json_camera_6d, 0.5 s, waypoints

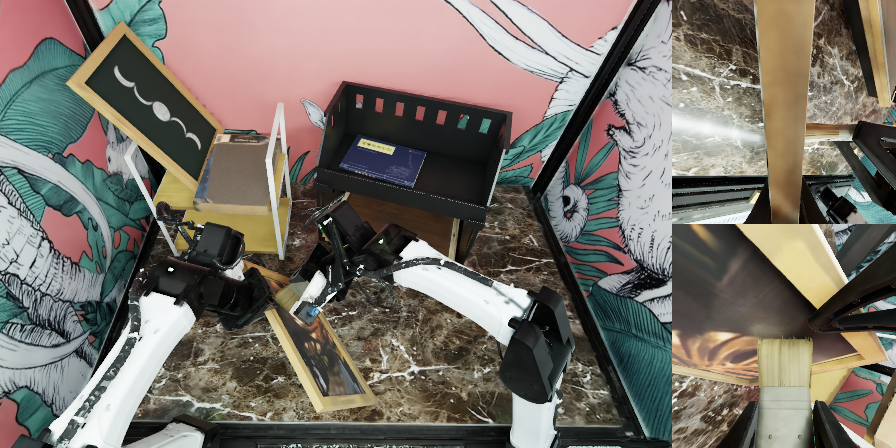R -67 123 784, -66 40 64, -67 -69 -26, 37. L -129 157 749, 43 33 84, 74 -66 -12, 14. Camera 880, 0 -63 -77
{"right": {"position": [-0.067, 0.123, 0.784], "rotation": [-0.339, 0.599, -0.725, -0.675, -0.692, -0.256], "gripper": 0.037}, "left": {"position": [-0.129, 0.157, 0.749], "rotation": [-0.517, -0.671, 0.531, 0.740, -0.662, -0.116], "gripper": 0.014}}

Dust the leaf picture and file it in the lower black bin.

{"right": {"position": [-0.024, 0.188, 0.751], "rotation": [-0.358, 0.604, -0.712, -0.676, -0.694, -0.249], "gripper": 0.000}, "left": {"position": [-0.129, 0.157, 0.749], "rotation": [-0.517, -0.671, 0.531, 0.740, -0.662, -0.116], "gripper": 0.000}}
